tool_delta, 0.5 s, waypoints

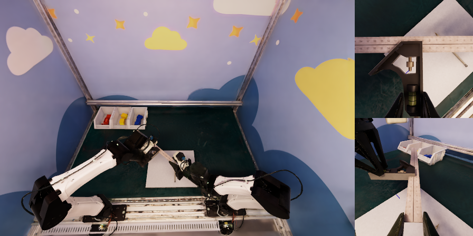R -6 753 362, -73 24 64, 66 1 75, 23. L -140 738 377, 31 88 35, 75 -1 -66, 27. Camera 891, 2 74 67, 100 -3 0

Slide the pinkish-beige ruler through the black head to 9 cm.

R500500500501500499521 L499499500500500500473
